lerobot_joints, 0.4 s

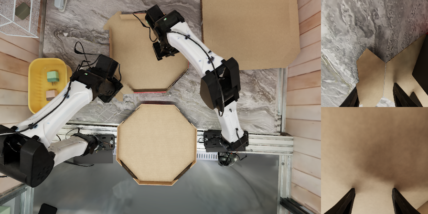R joints 34 140 121 -70 1 12, 396 -44 15, 0 -1 -100, 36 -93 1, 59. L joints -25 91 50 -48 0 -71, 233 195 21, 2 -1 -100, 72 -69 3, 49. Camera 139 -13 739, 2 0 -100, -3 -100 0
{"right_j1.pos": 33.6, "right_j2.pos": 140.5, "right_j3.pos": 120.8, "right_j4.pos": -70.1, "right_j5.pos": 1.1, "right_j6.pos": 12.3, "right_grip.pos": 63, "left_j1.pos": -24.7, "left_j2.pos": 91.0, "left_j3.pos": 50.2, "left_j4.pos": -47.6, "left_j5.pos": 0.2, "left_j6.pos": -71.0, "left_grip.pos": 52}

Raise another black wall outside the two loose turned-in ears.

{"right_j1.pos": 34.1, "right_j2.pos": 141.6, "right_j3.pos": 119.7, "right_j4.pos": -68.6, "right_j5.pos": 0.8, "right_j6.pos": 13.0, "right_grip.pos": 64, "left_j1.pos": -24.9, "left_j2.pos": 86.3, "left_j3.pos": 51.2, "left_j4.pos": -44.9, "left_j5.pos": 3.4, "left_j6.pos": -71.0, "left_grip.pos": 38}
